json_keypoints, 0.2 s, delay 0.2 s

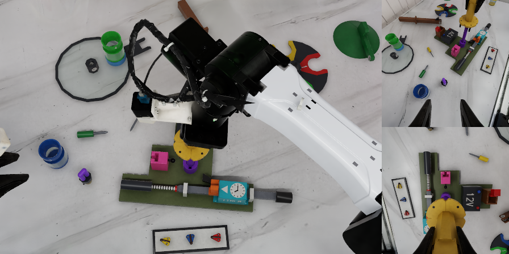R 273 2 193, 3 25 -97, 100 -9 0, 26. L 200 282 224, 42 -67 -62, -85 -53 0, 34. Camera -10 16 853, 41 -1 -91, -1 -100 1
{"right": {"points": [269.7, -28.1, 308.7, 249.9, 3.8, 192.4, 295.6, -0.3, 192.6]}, "left": {"points": [149.5, 362.7, 298.2, 176.6, 268.3, 224.2, 222.4, 296.6, 224.5]}}

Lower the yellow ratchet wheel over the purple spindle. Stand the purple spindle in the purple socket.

{"right": {"points": [269.2, -27.9, 300.2, 262.2, 3.0, 184.1, 282.1, 1.2, 184.1]}, "left": {"points": [149.5, 362.6, 298.3, 176.4, 268.1, 224.3, 222.7, 296.8, 224.5]}}
